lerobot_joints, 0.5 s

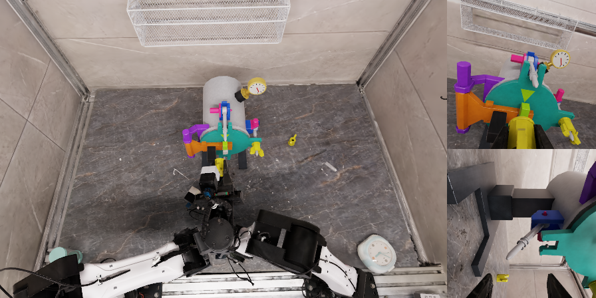R joints 67 133 51 84 74 -91, 315 14 78, 99 -14 0, 0 0 100, 51. L joints -68 84 42 45 -67 -10, 274 29 269, 100 -3 0, -3 -97 23, 21. Camera 33 30 838, 45 -2 -89, -4 -100 0
{"right_j1.pos": 67.0, "right_j2.pos": 133.3, "right_j3.pos": 51.3, "right_j4.pos": 83.8, "right_j5.pos": 74.4, "right_j6.pos": -91.4, "right_grip.pos": 55, "left_j1.pos": -67.7, "left_j2.pos": 84.3, "left_j3.pos": 41.6, "left_j4.pos": 45.3, "left_j5.pos": -67.4, "left_j6.pos": -10.3, "left_grip.pos": 23}

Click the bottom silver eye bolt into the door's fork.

{"right_j1.pos": 67.0, "right_j2.pos": 133.6, "right_j3.pos": 51.3, "right_j4.pos": 83.8, "right_j5.pos": 74.4, "right_j6.pos": -91.3, "right_grip.pos": 56, "left_j1.pos": -67.0, "left_j2.pos": 86.0, "left_j3.pos": 45.5, "left_j4.pos": 43.0, "left_j5.pos": -66.7, "left_j6.pos": -9.7, "left_grip.pos": 11}
